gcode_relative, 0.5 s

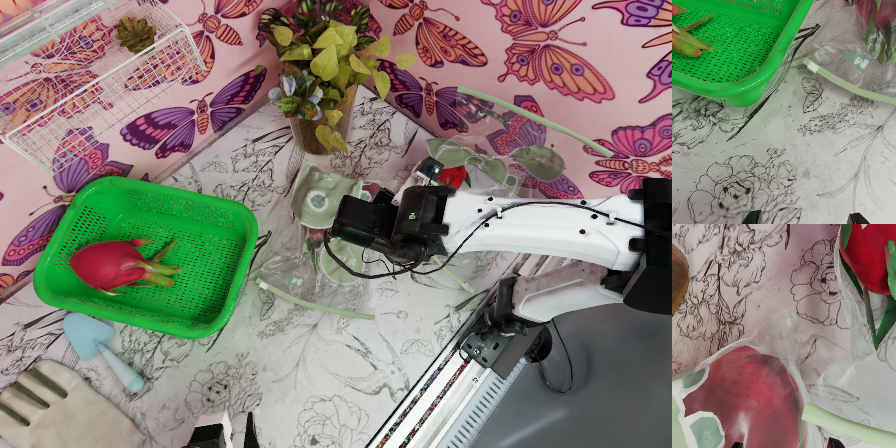R 289 -284 137, 40 -54 -74, -91 -29 -29, 35. L 220 138 193, 66 -51 -56, -61 -79 0, 36. Camera 163 7 749, 27 -29 -92, -73 -69 1

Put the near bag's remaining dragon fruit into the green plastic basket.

T1 G91 G1 X-12.2 Y-32.2 Z-25.0 A1.9 B0.2 C-7.6 S35.4
